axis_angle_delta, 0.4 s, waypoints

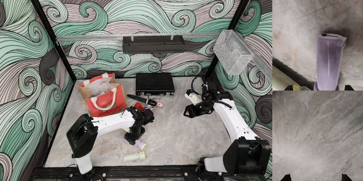R 279 -264 169, 28 29 -92, 37 -91 -18, 58. L 171 52 69, -3 5 -100, 77 -63 -6, 59. Camera -161 25 879, 66 2 -75, -1 -100 -3

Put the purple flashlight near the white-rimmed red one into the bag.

right position: 0.0 0.0 0.0; gripper: 5.9
left position: 1.4 0.1 -5.0; rotation: -0.79 -0.48 -0.37 3.4; gripper: 6.1
